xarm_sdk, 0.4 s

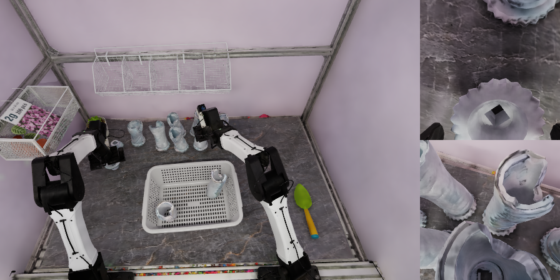R 578 -27 116, 69 35 -63, 40 -91 -6, 56. L 459 378 43, 23 8 -97, 33 -94 0, 88. Camera -116 -50 876, 64 -1 -77, -3 -100 -1
right.set_servo_cartesian([577.8, -27.2, 116.2, -174.9, -50.6, 20.0])
right.set_gripper_position(538)
left.set_servo_cartesian([459.0, 378.4, 43.0, 179.9, -14.3, 19.3])
left.set_gripper_position(846)

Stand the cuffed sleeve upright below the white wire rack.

right.set_servo_cartesian([573.2, -29.6, 98.2, -175.5, -48.5, 20.5])
right.set_gripper_position(209)
left.set_servo_cartesian([468.6, 381.3, 36.7, 179.1, -15.4, 19.1])
left.set_gripper_position(848)
